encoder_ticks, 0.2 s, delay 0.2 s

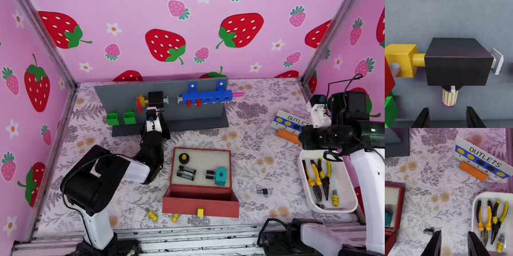R joints -6 65 78 -74 -2 -6, 256 -327 264, 50 -1 -86, -1 -100 0, 32. L joints -31 107 39 64 -33 -4, 442 147 144, 99 4 -11, 4 -100 1, 39. Camera -90 42 874, 55 -4 -84, -5 -100 1
1981,2790,2934,1205,2022,1982,32,1696,3269,2487,2771,1674,2003,39

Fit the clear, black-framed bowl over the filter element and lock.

1981,2790,2934,1205,2022,1982,32,1691,3182,2448,2671,1662,1982,40
